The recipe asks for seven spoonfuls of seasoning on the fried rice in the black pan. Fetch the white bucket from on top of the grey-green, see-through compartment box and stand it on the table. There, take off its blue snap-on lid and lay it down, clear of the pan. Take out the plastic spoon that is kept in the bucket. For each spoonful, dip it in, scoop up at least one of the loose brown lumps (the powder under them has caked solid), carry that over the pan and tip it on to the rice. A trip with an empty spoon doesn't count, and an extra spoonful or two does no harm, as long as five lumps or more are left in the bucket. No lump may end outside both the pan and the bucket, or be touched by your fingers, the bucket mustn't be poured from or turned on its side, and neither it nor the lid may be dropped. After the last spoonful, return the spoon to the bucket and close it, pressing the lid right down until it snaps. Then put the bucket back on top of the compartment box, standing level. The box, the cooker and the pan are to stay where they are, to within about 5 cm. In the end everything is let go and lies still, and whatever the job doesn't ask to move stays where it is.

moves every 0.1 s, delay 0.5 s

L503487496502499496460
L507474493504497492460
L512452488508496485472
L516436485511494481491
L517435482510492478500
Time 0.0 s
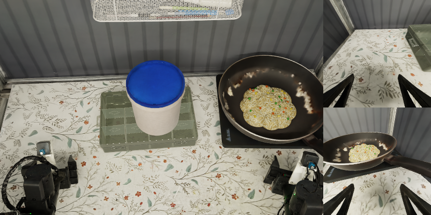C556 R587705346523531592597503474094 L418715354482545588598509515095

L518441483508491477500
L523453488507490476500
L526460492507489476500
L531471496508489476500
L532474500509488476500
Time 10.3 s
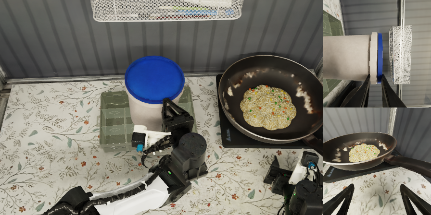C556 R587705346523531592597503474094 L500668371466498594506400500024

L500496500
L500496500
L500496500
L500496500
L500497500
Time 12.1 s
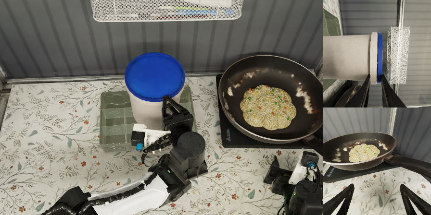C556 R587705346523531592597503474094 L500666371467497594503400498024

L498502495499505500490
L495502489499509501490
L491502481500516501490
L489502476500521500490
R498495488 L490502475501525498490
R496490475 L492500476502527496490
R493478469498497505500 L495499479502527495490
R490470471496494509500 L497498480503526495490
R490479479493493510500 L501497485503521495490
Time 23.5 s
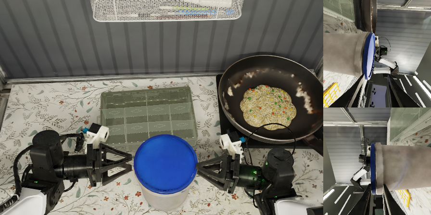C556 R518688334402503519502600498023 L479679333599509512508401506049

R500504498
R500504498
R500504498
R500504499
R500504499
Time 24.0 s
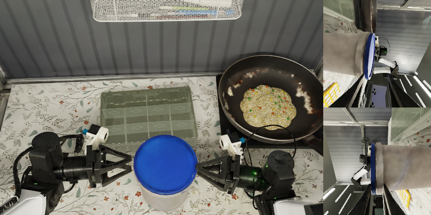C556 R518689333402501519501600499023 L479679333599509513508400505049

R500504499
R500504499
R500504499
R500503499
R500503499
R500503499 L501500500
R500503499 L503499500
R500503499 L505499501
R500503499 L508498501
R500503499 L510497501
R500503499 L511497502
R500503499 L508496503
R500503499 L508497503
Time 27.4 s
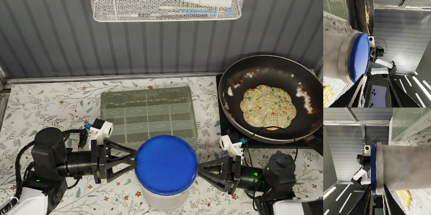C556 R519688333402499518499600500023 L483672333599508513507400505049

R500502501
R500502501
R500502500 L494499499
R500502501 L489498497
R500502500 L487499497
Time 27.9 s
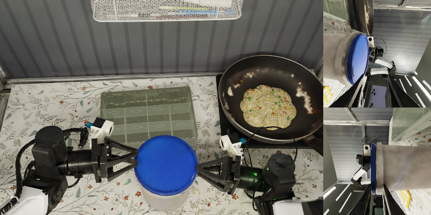C556 R518688333402499518499600500023 L483672333599508513508400505049

R500502500 L486502496
R500502500 L490512497
R500502500 L493520496
R500502501 L497525496
R500502500 L498528496
R500502500 L498525498
R500502500 L499521499
R500502500 L500518499
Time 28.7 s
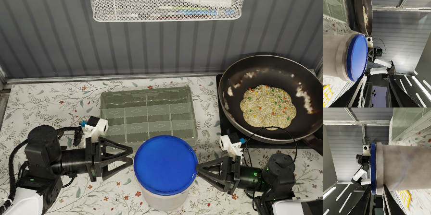C556 R518688333402499518499600500023 L480671333599508514507400504049

R500502500 L500516499
R500502500 L500517498
R500502500 L501516499
R500502500 L502517499
R501502500 L504517499
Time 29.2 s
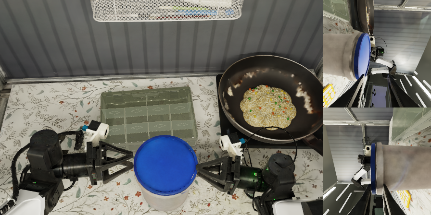C556 R518688333402499518499600500023 L480674333599507514507400504049

R500502500 L507517500
R500502500 L508516501
R500502500 L508516502
R500502500 L505515502
R500502500 L503513502
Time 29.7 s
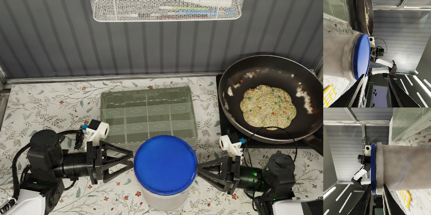C556 R518688333402499518499600500023 L481674333599507513507400502049

R501502500 L501513502
R501502500 L500513502
R500502500 L500513502
R501502500 L500513502
R501502500 L500512501
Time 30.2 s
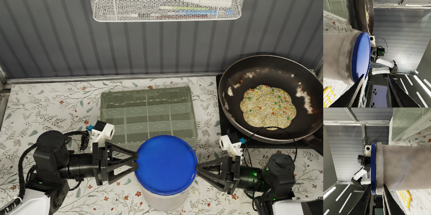C556 R518688333402499518499600500023 L483675332599507513507400503049

R500502500 L500508499
R500502500 L499508499
R501502500 L499508499497500501500
R501502500 L500507499497500501500
R501502500 L500507499497500501500
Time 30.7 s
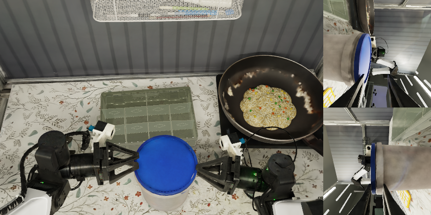C556 R518688333402499518499600500023 L484676333599507513507400503049

R501502500 L500506499497500501500
R501502500 L500506499497500501500
R501502500 L500506499497500501500
R501502500 L500506499497500501500
R501502500 L500505499497500501500
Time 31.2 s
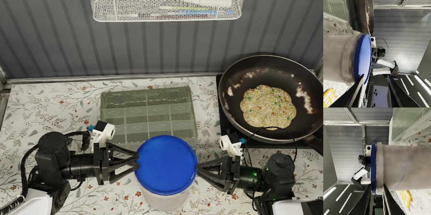C556 R518688333402499518499600500023 L484676333599507514507400502049

R501502500 L500505499497500501500
R501502500 L500505499497500501500
R501502500 L500505499497500501500
R501502500 L500505499497500501500
R501502500 L500505499497500501500
R501502500 L500504499497500501500
R501502500 L500504499497500501500
R501502500 L500504499496500501500
R501502500 L500504499496500501500
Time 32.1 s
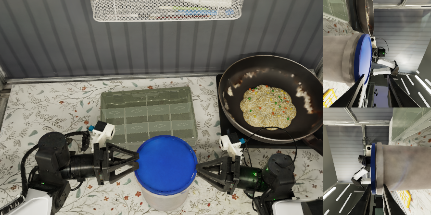C556 R518688333402499519499600500023 L484677333599507514507400501048

R501502500 L500504499496500501500
R501502500 L500504499496500501500
R501502500 L496502499496500501500
R501502500 L493501498496500501500
R501502500 L490501498496500501500
R501502500 L489501496496501500500
R501502500 L488502497497501500500
R501502500 L490504497
R501502500 L492506498
R501502500 L495507499
R501502500 L497508499
R501502500 L497508500497499500500
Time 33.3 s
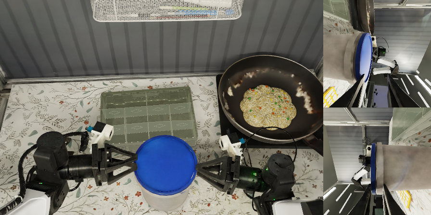C556 R518688333402499519499600500023 L482677333599508512507400502048

R501502500 L497508500497499501500
R501502500 L497508500496499501500
R501502500 L497508500496499501500
R501502500 L497508500496499501500
R501502500 L497508500496499501500
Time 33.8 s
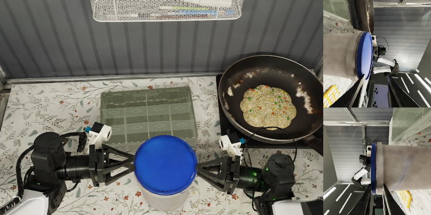C556 R518688333402499519499600500023 L481677332599507512507400500048

R501502500 L497508500496499501500
R501502500 L498508500496499501500
R501502500 L498508500496499501500
R501502500 L497508500496499501500
R501502500 L497508501496499501500
R501502500 L498508500496499501500
R501502500 L497508500496499501500
R501502500 L496504501496499501500
R501502500 L494501501496499501500
R501502500 L492503501496499501500
R501502500 L490504501496499501500
R501502500 L491505501496499500500
R501502500 L496502501
R501502500 L499490504507500498500
R501502500 L500481505511500498500
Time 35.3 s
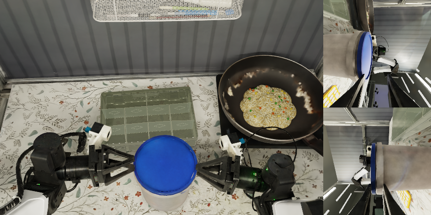C556 R518688333402499519499600500023 L480678332599508512507400502048

R501502500 L500478505512500498500
R501502500 L499477506512500498500
R501502500 L499477506512500497500
R501502500 L499476506513500497500
R501502500 L500476506513500497500
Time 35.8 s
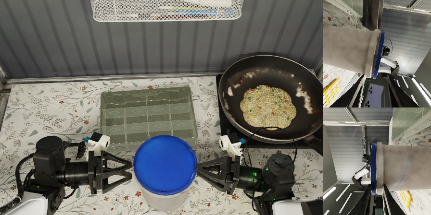C556 R518688333402499519499600500023 L479685331599511511510402515048

R501502500 L500478505512500498500
R501502500 L500480504510500498500
R501502500 L499484503507500498500
R501502500 L499490501505500499500
R501502500 L499495500
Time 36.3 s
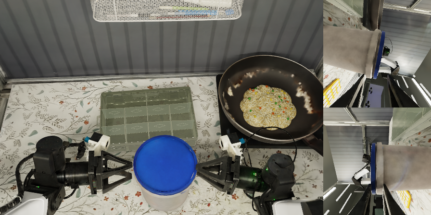C556 R518688333402499519499600500023 L479684331599511512509401513048

R501502500
R501502500
R501502500
R501502500 L500502499
R501502500 L500502499
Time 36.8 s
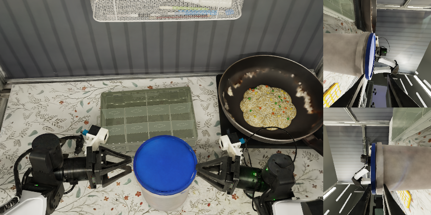C556 R518688333402499519499600500023 L479679332599508513508400504048

R501502500
R501502500 L500502500
R501502500
R501502500
R501502500
R501502500
R501502500
R501502500 L502501500
R501502500 L504501500
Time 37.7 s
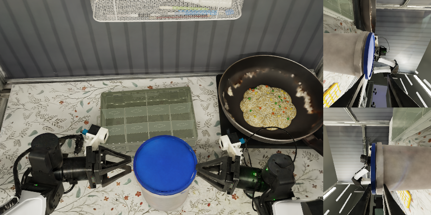C556 R518688333402499519499600500023 L479679332599508512508400504048

R501502500 L507501501
R501502500 L510501502
R501502500 L511501503
R501502500 L513502504
R501502500 L510503504
R501502500 L509503504
R501502500 L509501504
R501502500 L509499504
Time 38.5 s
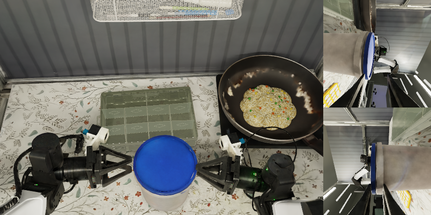C556 R518688333402499519499600500023 L480679332599508512508400504048

R501502500 L509496504
R501502500 L510493504
R501502500 L510490503
R501502500 L510488503
R500502499 L510486502
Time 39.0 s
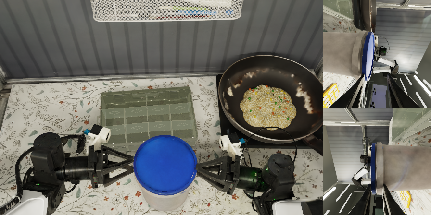C556 R518688333402499519499600500023 L480679332599508512508400505048

R500502499 L510483502
R500502499 L510480501504499499500
R500502499 L510477501505499499500
R500502499 L510479500505500499500
R500502499 L510481500505500499500
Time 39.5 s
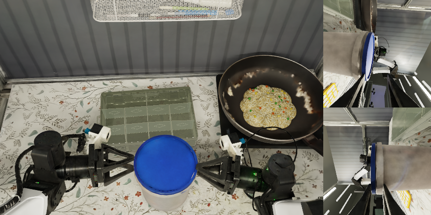C556 R518688333402499519499600499023 L480678333599509512508401509048

R500502499 L509481499507501498500
R499502499 L509482499507501498500
R499502499 L509482499507501498500
R499502499 L509482499507501498500
R499502499 L509487499506501498500
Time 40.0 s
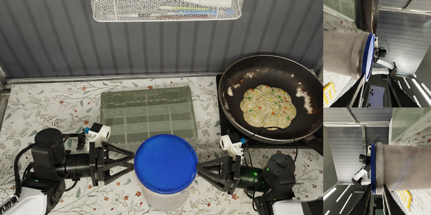C556 R519688334402499519499600499023 L481677334598511514509401511048

R499502499 L507495498503501499500
R499502498 L506501498
R499502498 L506503497
R499502498 L506504497
R499502498 L506504497
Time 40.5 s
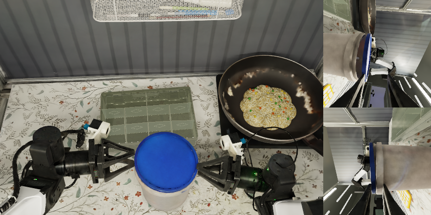C556 R519688334402499520499600499023 L481672334599509515508400506048

R499502498 L506504497
R499502498 L506504497
R499502499 L506504497
R499502499 L506504497
R499502499 L506504497
R499502498 L506504497
R499502498 L501504497
R499501498 L496503497
R499500498 L493504496
R499499498 L490505496
L491509496498501505500
L493514497497501509500
L496517498495500512500
L497522498494500514500
L498527498491498516500
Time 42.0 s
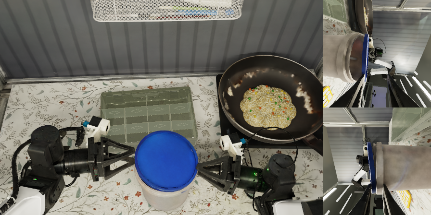C556 R518688333402499519499600499023 L481671333599507514507400503048

L499529497490498517500
L498528496491498513500
L496527497491498509500
L497527498491498506500
L500523499492498504500
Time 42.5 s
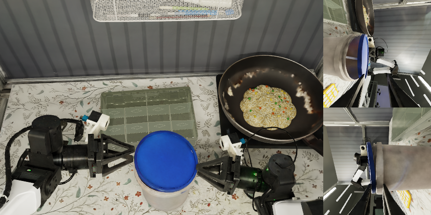C556 R518689333402499519499600499023 L481669334598517513517402499048

L503521500492499504500
L506520500492499503500
L507520500492499503500
L509521500493499503500
L511522500494500503500
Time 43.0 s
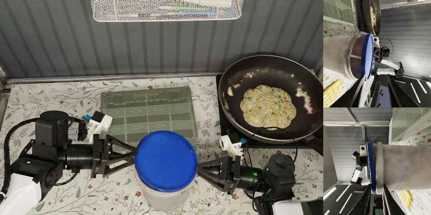C556 R518689333402499519499600499023 L482671333596526513526403501048

L514523500494500502500
R499498499 L513524499494501502500
R498498498 L512524498494502502500
R497499497 L510524496494503502500
R496498497 L510524496494503502500
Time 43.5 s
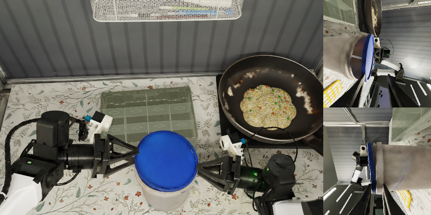C556 R519688334402499519499600499023 L483671334595527515527404503048

R496499497 L510524496493503502500
R496499497 L510524495494503501500
R496498497 L510524495494503501500
R496498497 L510524495493503501500
R496498497 L510524495494503501500
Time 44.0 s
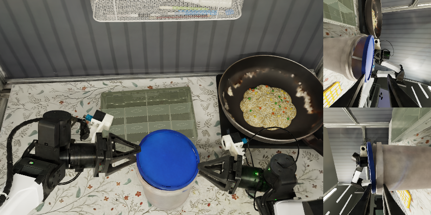C556 R519688334402499520499600499023 L484671335595527517527404503048

R496498497 L510524495494503502500
R496499497 L510524495494504501500
R496498497 L510525495494504501500
R496498497 L510524495494504501500
R496498497 L510524495494504502500
R500500500500500500490 L500500500500500500500
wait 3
L501503499
L501503499
L501503499
L496504495496502500500
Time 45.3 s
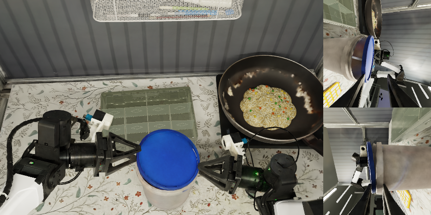C556 R519688334402499520499600499023 L484670335595527517527404502048

L491504491492505500500
L488507490492504501500
L486510491492504502500
L488517493493502502500
L489518496494501501500
L492518498494500500500
L493521498494500500500
L493523498494500501500
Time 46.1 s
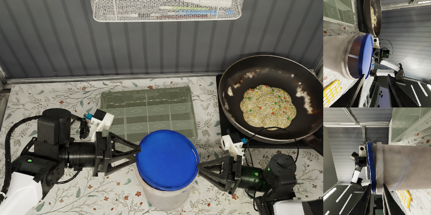C556 R519689334402499520499600499023 L483670333595528513528404503048

L494523498494500501500
L496523499494500500500
L496522499493500500500
L495522500493499501500
L494520500493499501500
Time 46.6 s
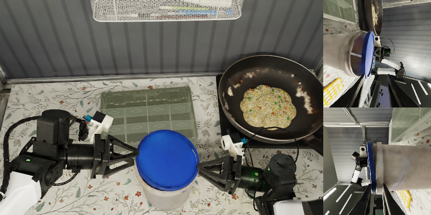C556 R519689334402499520499600499023 L483671332595528512528404502048

L494520500492499501500
L494520500492499501500
L494520500492499501500
L495517499493499500500
L496511499495499500500
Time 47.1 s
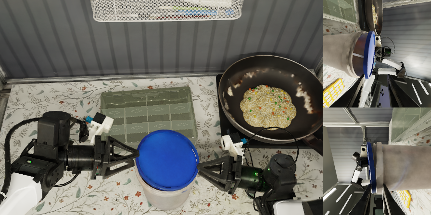C556 R519689334402499520499600499023 L483672333595528512528404501048

L497504500
hold
hold
hold
L502501501500501502500
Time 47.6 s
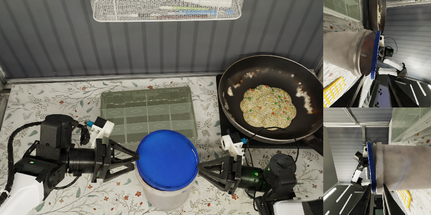C556 R519689334402499520499600499023 L482677332595530511529405508048

L505502501499501505500
L507504501499501507500
L508502502500501509500
L509503501500500510500
L510504501500500508500
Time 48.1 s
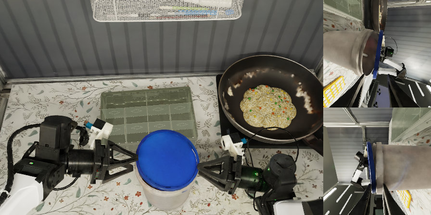C556 R519689334402499520499600499023 L482677332595530511529405509048

L509505501500499507500
L508505502500499505500
L505502503501499504500
L504502503501499504500
L503502503501498504500
